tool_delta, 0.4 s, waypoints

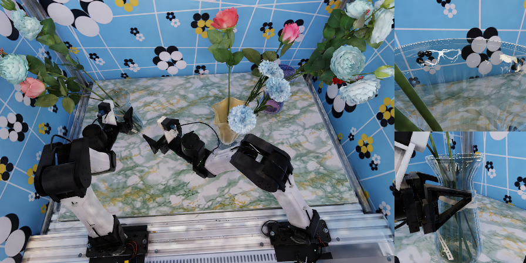R -169 677 441, -80 -5 60, 60 2 80, 92. L -307 673 532, 21 -1 98, 98 0 -21, 72. Camera 827, -2 85 53, 100 2 0

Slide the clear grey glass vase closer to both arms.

R495493511508500498500 L502506493498499500487
